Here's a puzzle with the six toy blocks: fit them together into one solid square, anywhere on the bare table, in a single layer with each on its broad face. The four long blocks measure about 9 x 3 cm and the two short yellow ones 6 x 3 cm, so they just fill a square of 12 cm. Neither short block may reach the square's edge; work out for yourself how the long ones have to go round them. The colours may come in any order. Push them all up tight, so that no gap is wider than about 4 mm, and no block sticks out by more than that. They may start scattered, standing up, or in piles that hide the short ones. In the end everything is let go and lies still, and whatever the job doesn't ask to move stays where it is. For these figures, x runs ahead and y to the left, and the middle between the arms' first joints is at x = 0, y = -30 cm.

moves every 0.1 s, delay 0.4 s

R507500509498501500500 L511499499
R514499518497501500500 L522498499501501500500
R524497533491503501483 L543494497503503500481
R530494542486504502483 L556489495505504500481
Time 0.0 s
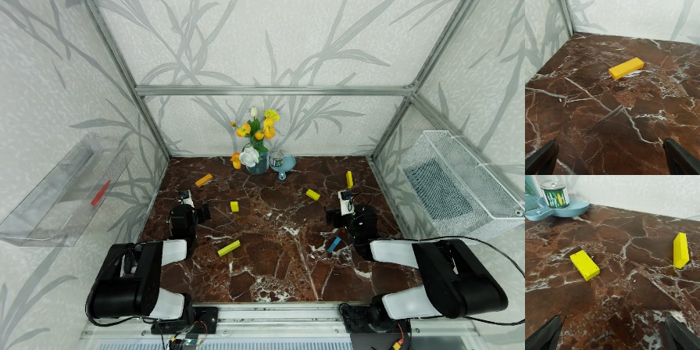C550 R579680359481545587598500522097 L426680359479543588598503521097

R529496543481504504476 L562485494508504500469
R527503536476504504485 L560482494511503500479
R524513528471505505477 L556488495512502499486
R523518523468507505485 L554496497513501499500
R523518519468508505480 L537511499510499499500
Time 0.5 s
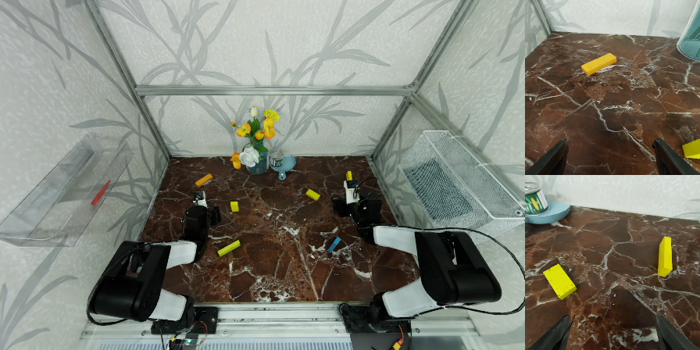C550 R588677371486550585599502515077 L443680358488543590599504512074

R523518516469509504488 L521516502510497498500
R523519512470510503493 L505508507510495496500
R523519509470511503500 L499502507510495495500
R521520506472511502500 L498492506510496495500
R521520503473512501500 L499489505508497496500
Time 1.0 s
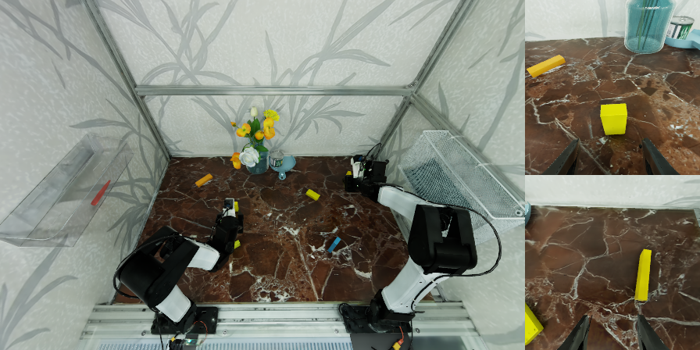C550 R599674389491570571600509505043 L468684355498537593600507499056

R518525499475511501500 L498490503506497497500
R516529497477510501500 L498493502504498498500
R511533491482507501500 L499495501503498498500
R506533487487505500500 L499497501502498499500
R503524485491503500500 L499498500
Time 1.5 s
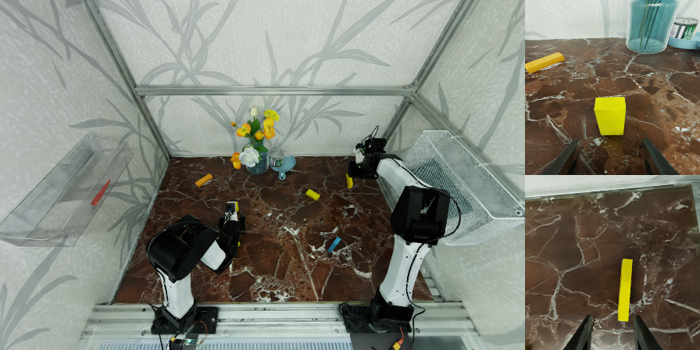C550 R607675401496585552599510491040 L469688356496532595600505503056

R502515490494502500500 L499500500
R502510494496501500500
R502508495496501500500
R502508495496501500500
R502508495497501500500
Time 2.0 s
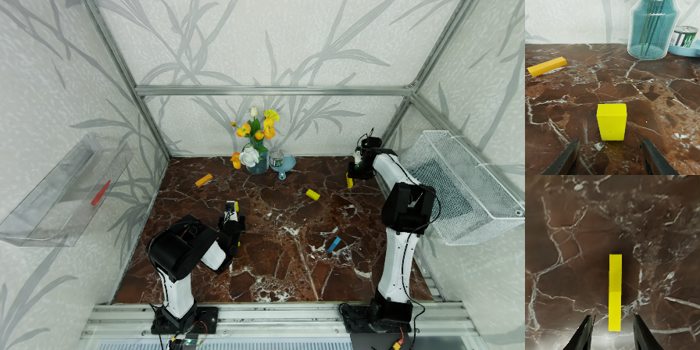C550 R610683401499592539598509483040 L469686357495529596600504504056

R501507497
R501506498
R501505498
R501504498
R501502499
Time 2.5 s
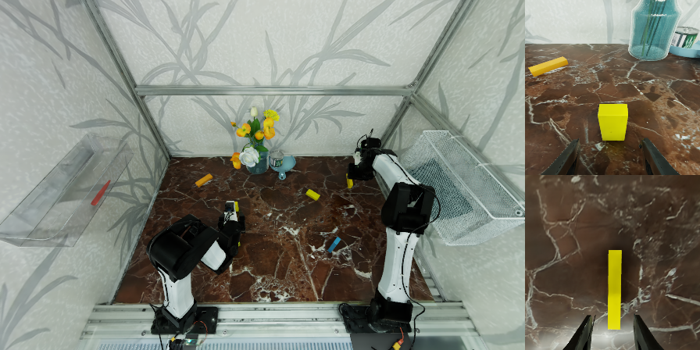C550 R610684400499593538598508483040 L468686357494529596600504505056

hold
hold
hold
hold
hold
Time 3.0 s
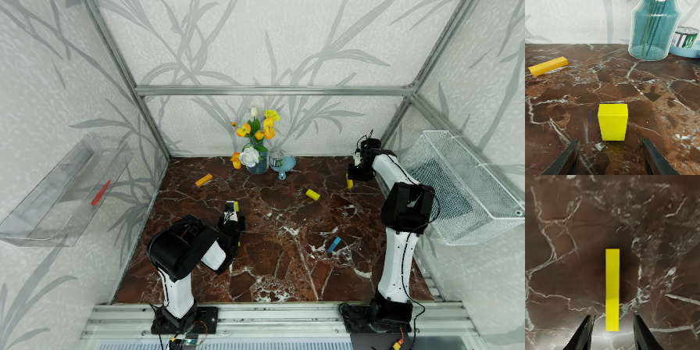C550 R610685400499593537598508482040 L468686357494529596600504505056

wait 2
R499506501 L499501506500501500500
R499510503 L499502511
R499513504 L500502514500503500500
R499510506 L500500514
R499506507 L500498512
R500503508 L502499511
R500503509 L502498513
R500504509 L501498513
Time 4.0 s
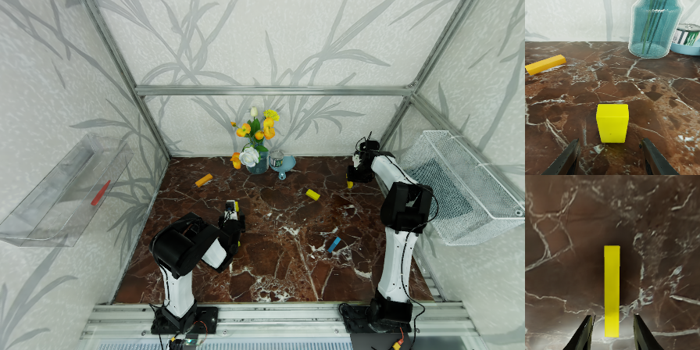C550 R610688399499594535598508482040 L468688359495530595600504504056

R500503508 L500497512
R500501508 L500498510
R500498508 L500498508
R500497507 L500497506
R500496507 L500496505
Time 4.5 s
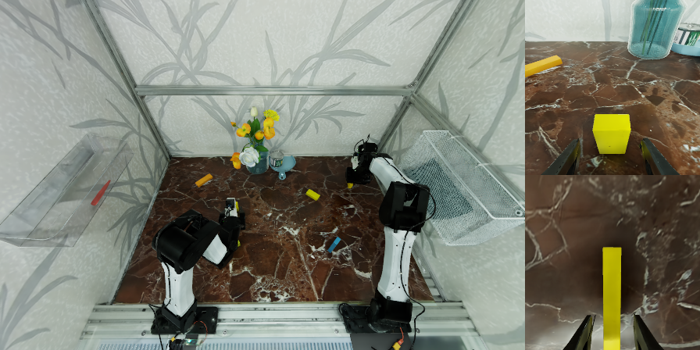C550 R610692400499594534598508481040 L468689362496530595600503503056

R499495507 L500496505
R499496506 L500496504
R500495506 L501497503
R500496506
R500496504
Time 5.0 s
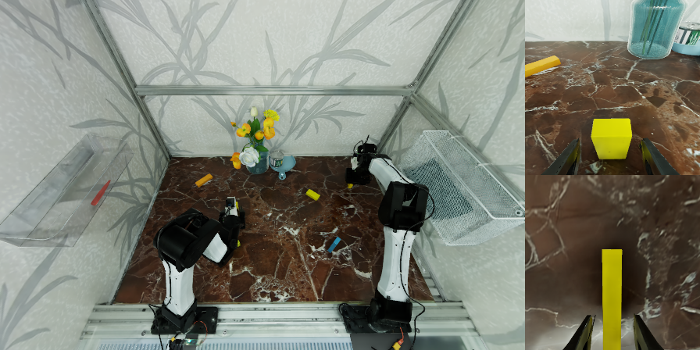C550 R610693400499594534598508481040 L468689363496530595600504503056

R500497503
R500497503
R500497502
R500497501
R500498501
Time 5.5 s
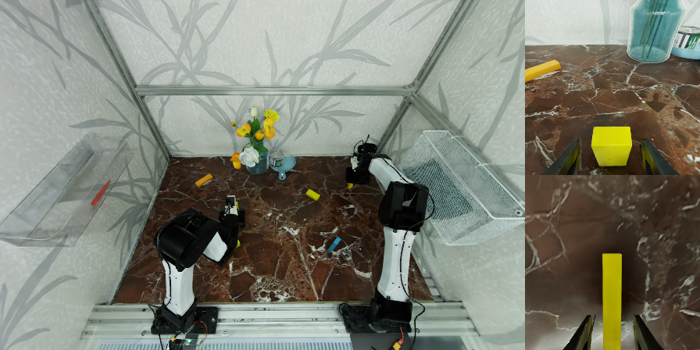C550 R610693401499593536598508482040 L468688364496529596600504503056

R500498501
R500498501
hold
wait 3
R500501499499501500469 L500500500500500500463
R500501499499500500469 L500500500500500500463
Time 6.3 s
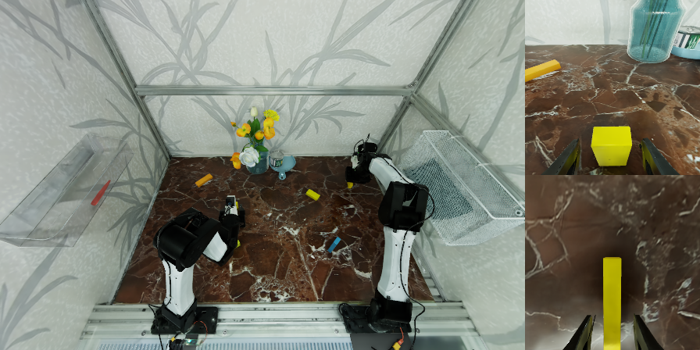C550 R610692402499593537598508482040 L468688364496529596600504503056

R498500500498500496484 L500491500500500500480
R496501499497500492495 L499481500500500500492
R495501499496500486495 L502474498498502500492
R491500498496500481500 L505468496496505499492
R490499499495500477505 L512475490490511500490
R493499498495500474500 L516487486483515502490
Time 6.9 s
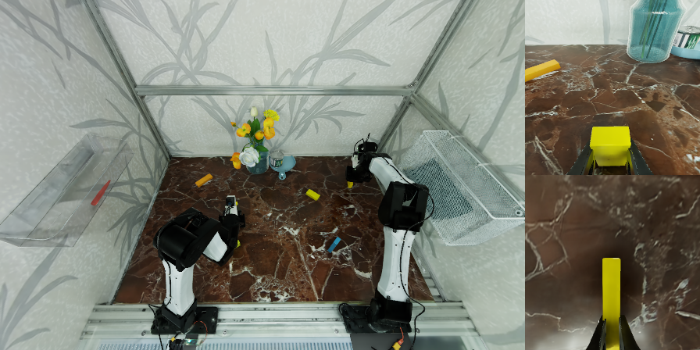C550 R611691402501593537598507481014 L468688364497529596600504502029

R498500498495501472500 L521499480477520504490
R501500496495502471500 L524506477473523506490
R503499496495502472500 L526511472471525508490
R503499496495502472500 L527513469469527510490
R503499495495502474500 L528514465469529512490
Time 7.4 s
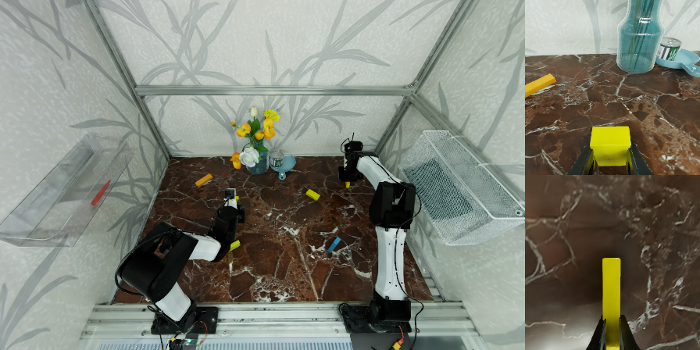C550 R607691403522592533597484482014 L471676363506534594600503493029

R503499495495502475500 L528513461469530514490
R503499494495502479500 L527512459470531516490
R503499494496502483500 L526511457471532518490
R503499494497502487500 L526515455471532520490
R503499494497502490500 L524519452471532522490
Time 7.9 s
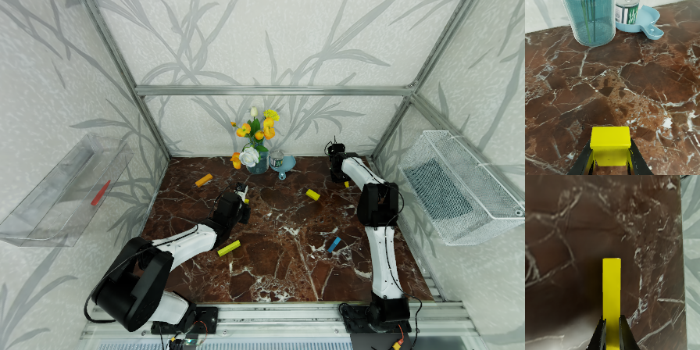C550 R606692404546583530589457483014 L481675359525558577594504466029

R502498495498501493514 L521520450472532525490
R500498496498501495512 L519516451473531526490
R497496496499500496522 L517513452476531528490
R496495495499500497514 L514512452477531530490
R493494495499500497514 L510512451480531532490
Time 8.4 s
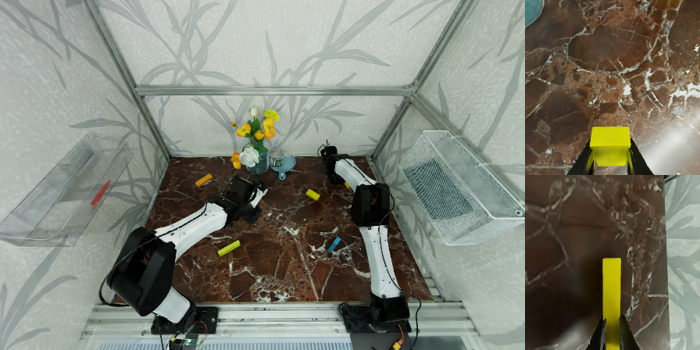C550 R606692403561575527579441484016 L494675350533584542573505431029

R492493494499500498507 L506512453482530534490
R490488493499500498506 L503512454485530536490
R488483494 L502511457488530537490
R487474494 L498513461491527536490
R486466494 L494514466493525534490
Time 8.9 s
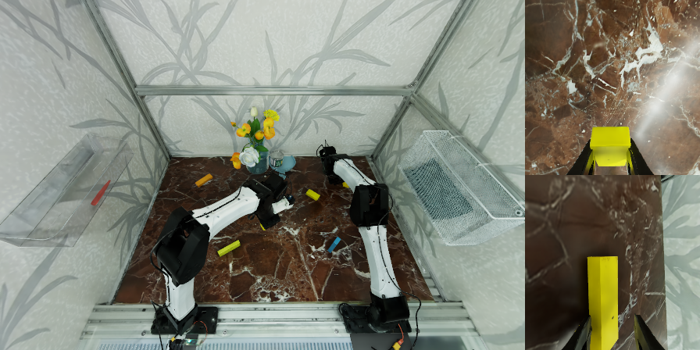C550 R606691403562574526578439484043 L508679340516598511539504408029

R480471489504502502506 L485518475494516527490
R473478484507504505506 L480521484496509519490
R461482477509509516515 L478519491497504513490
R449478475513513527512 L480517493498502510490
R446476476513518535519 L485516494498502508490
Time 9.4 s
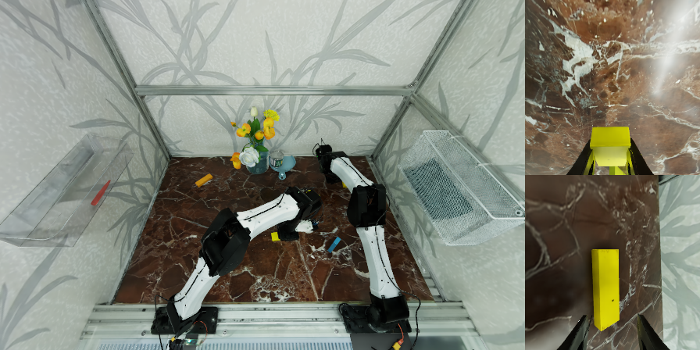C550 R601687402562574526578439485048 L519685329485599503503503400028

R447477474511520539513 L486516494498501507490
R449483474506522540516 L487513494497501507490
R450488473502523541509 L486510494497501507490
R450492472497524540505 L486506494497501507490
R449492473494524540500 L486504493497501507490
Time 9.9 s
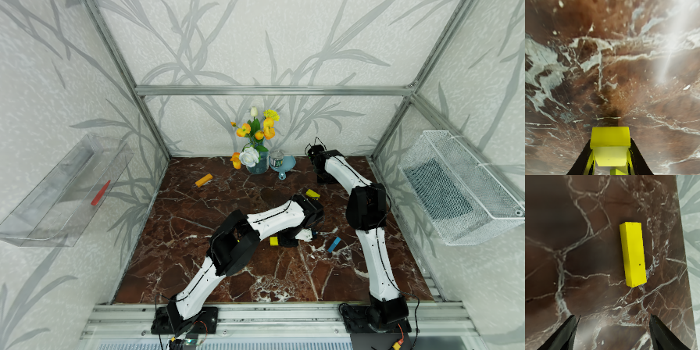C550 R586685395548583527586460470073 L517692328478597503498502400028

R454494477492522535500 L485503492497501507490
R461501479489520530500 L485503492497501507490
R474508483488514519500 L484503492497501508490
R485518486487509511500 L486502493497501507490
R493519487488504505500 L489501494497501506490
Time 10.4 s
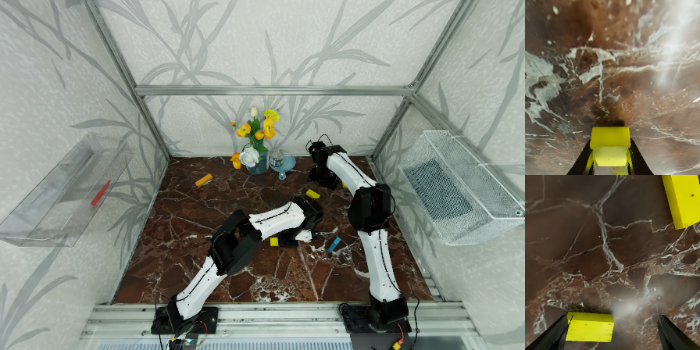C550 R570685388514597518583499444084 L518694328478597503498503400028

R497513487491502503500 L492500495498500504490
R499503489494501502500 L496500497
R500497493497501502500 L498499498
R500497494497500502500
R500497495
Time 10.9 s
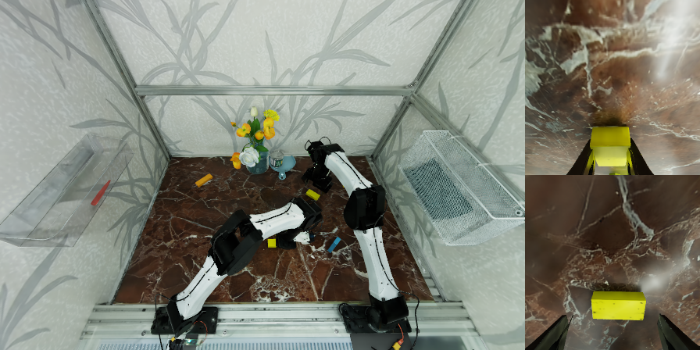C550 R561687386497599511573509433085 L515695327474596502497501400028

R500497496
R500499497 L502499500
R500500498
L502499501
L502499501
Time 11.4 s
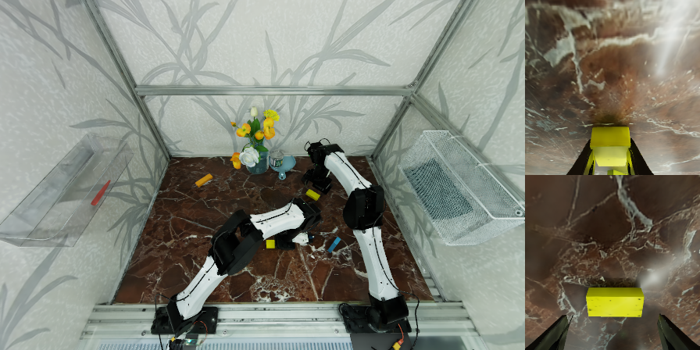C550 R561688384496600507573508432085 L514695326471596500497499400028

hold
L502499500
L502499500500500499524
L502499501500500499524
R500507501 L501489501500500499529
R501514501500501499500 L501479500500500499513
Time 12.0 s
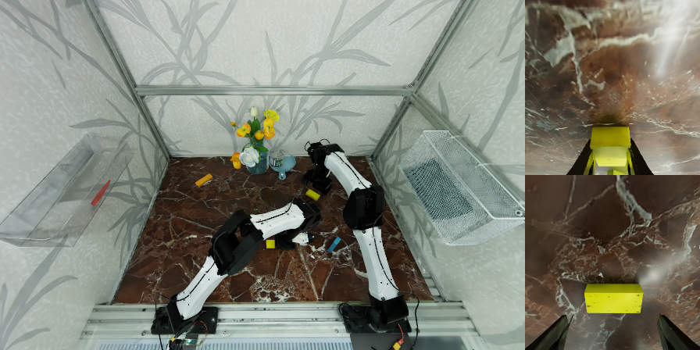C550 R561688383495600505573507432085 L514695326471596500497499400028

R501520500 L491468499502497497500
R501521500 L481460499503494494500
R501516502 L462458495505488489490
R500509504 L449459496507484483490
R500505504 L439468495509479478484
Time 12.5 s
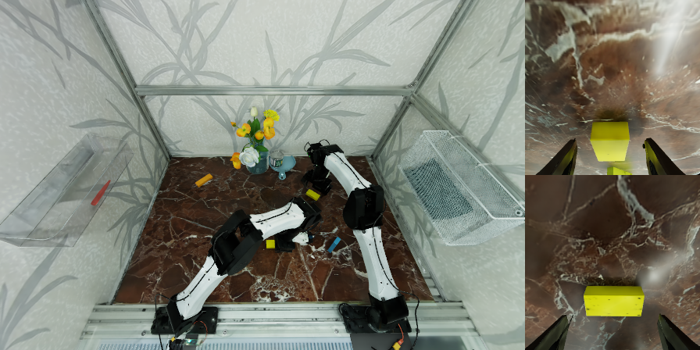C550 R561690383495600505573507432085 L513694326471596500497499400062

R501504501 L439477497511477475489
R501503500 L439486498511476472491
R501503499 L439491499510476471500
L447501501509480472500
R501502499 L456508502508484475500
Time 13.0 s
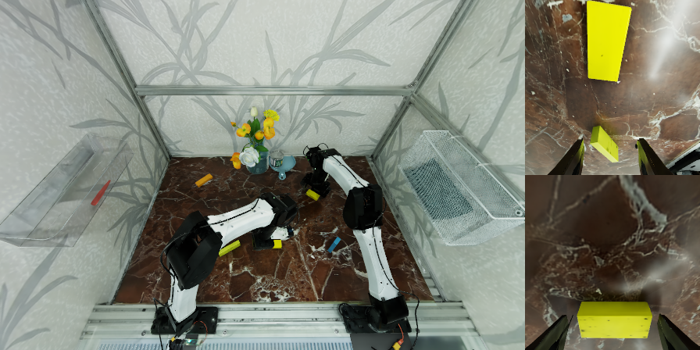C550 R561695384495600505573507432085 L491681321480598500515503401047

L482515505506494481500
R501498500 L501518508506501487500
R501497501 L513510511506505491500
R501497501 L513504510506505493500
R501497500 L511500509505504494500
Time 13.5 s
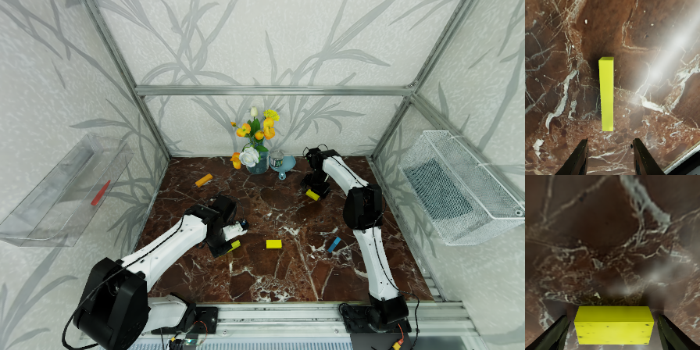C550 R561696383495600504573506432085 L460682316504600505551502414041

R501497500 L509500507504503495500
R501497500 L508500505503503496500
R501497501 L507500504502503496500
R500497501 L506500503502502497500
R500497501 L504500501501502498500
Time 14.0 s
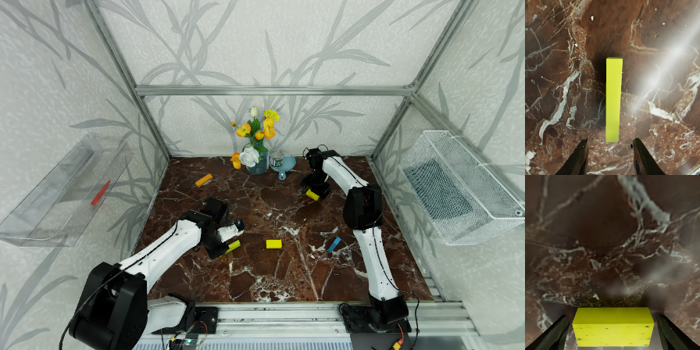C550 R561696383495600504573506431085 L460686317510599508551501414041

R500497501 L502500500
R500497501
R500497501
R500497500
R500497501
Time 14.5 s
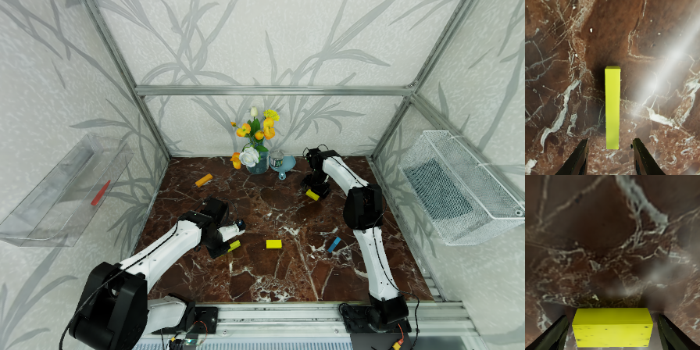C550 R561696383496600505572506431085 L462686318514599509549501413041

R499496500501500501487
R499496500501500501487
R499496501501500501470
R499498500500500501477
R499500500500500501487
R499500500500500501491
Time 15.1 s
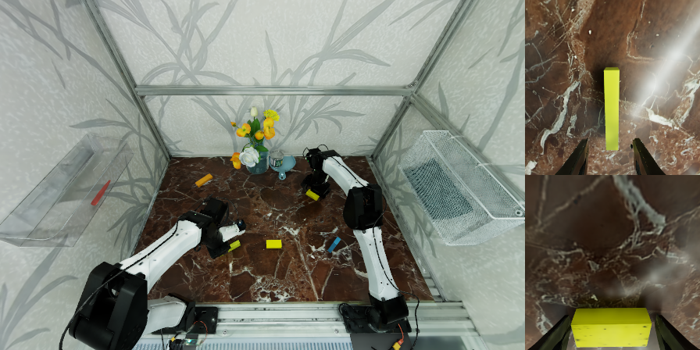C550 R561696383496600505572506431076 L462686318514599509548501412041

R499501500500500501491
R499501500500500501491
R499491500 L496506498
R499482500 L492513495500499499500
R491473490500496501490 L494517496
R483470479500493501490 L498517500
R470475455498487500490 L502510507503500499500
R456480440498482500490 L503508508503500499500
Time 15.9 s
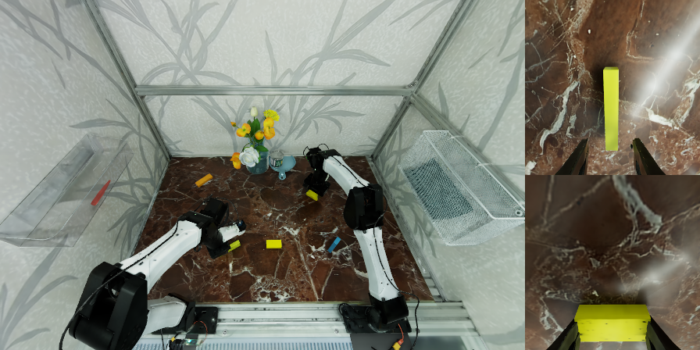C550 R561694383496600505572506431059 L462687317514599509548501412041

R444487432499477500490 L502506506
R442492435502476501490 L501505503
R445498437502477502490 L500505502
R448502437502478502490 L500504501
R448504438502478502490 L499504501
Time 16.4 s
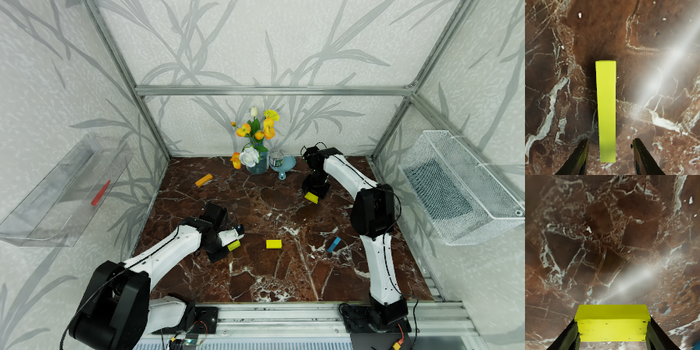C550 R554683369496600503579505439059 L461691316514599509548501413041

R447505435501478502490 L499504500
R447507434501479501490 L499504500
R448510433500480501490 L500502500
R455517439500483501490
R461522446499485501490
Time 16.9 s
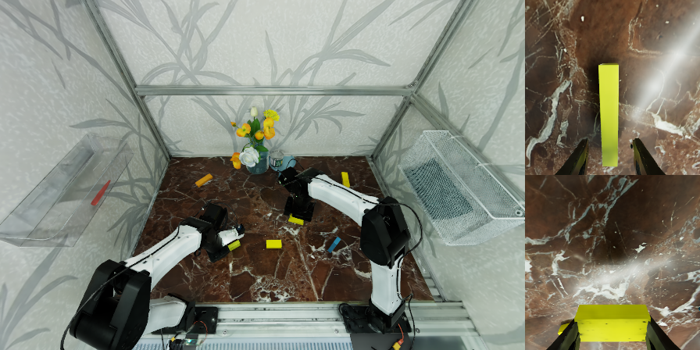C550 R533680341495600503594506467059 L461692317515598510548502413041

R477526468499492500490
R487526485500497501490
R495523496
R498519498
R499514499
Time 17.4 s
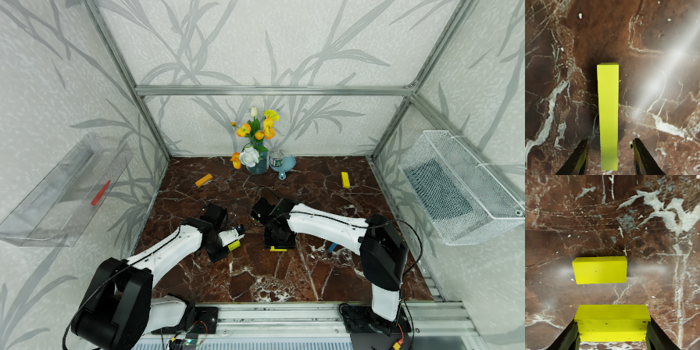C550 R515684315494600502600506494059 L461693317514599509548501413041

R500514498
R502514497497500497490
R502513497497500497490
R502511497497500497490
R501506497
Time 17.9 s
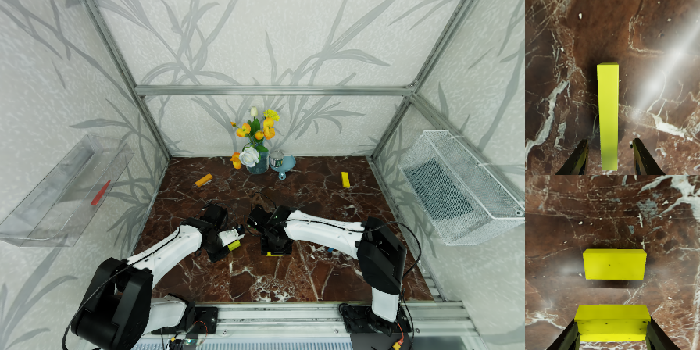C550 R512686313491600503600509496059 L461693317514598509548501413041

R501502498
hold
hold
hold
L500500500500500500468
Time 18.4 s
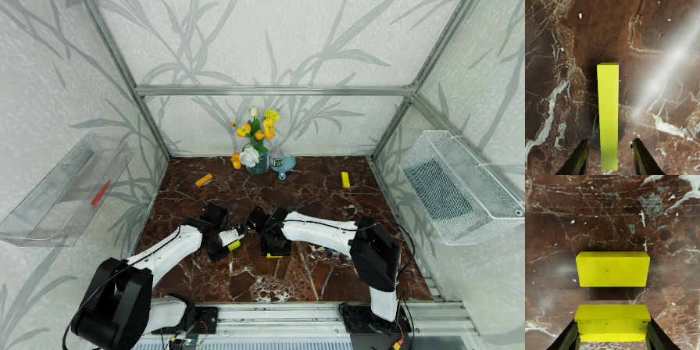C550 R512690313494600501600506496059 L461693317514599509548501413041

L500500500500500500468
R501505501 L499500501496500498483
R501510501499501500490 L498499502493500496500
R501514501 L498499502487500492500
R500517501 L498499501484501490500
